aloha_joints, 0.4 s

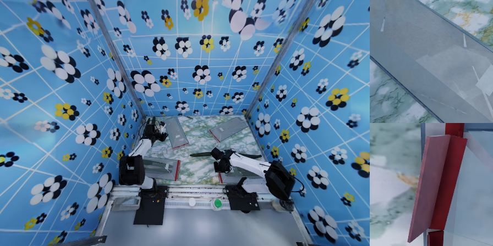R joints 43 74 38 -54 -1 43, 133 -179 37, -1 2 -100, -1 -100 -2, 2. L joints 2 85 54 -13 22 19, 403 252 145, 66 -36 -66, -47 -88 2, 55. Camera -135 45 915, 65 3 -76, 1 -100 -4
[0.040, 1.482, 0.938, -0.225, 0.391, 0.333, 0.57, 0.754, 1.299, 0.663, -0.940, -0.011, 0.747, 0.02]

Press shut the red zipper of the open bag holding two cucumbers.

[0.212, 1.787, 1.330, -0.352, 0.229, 0.199, 0.58, 0.747, 1.373, 0.634, -0.880, 0.060, 0.790, 0.05]
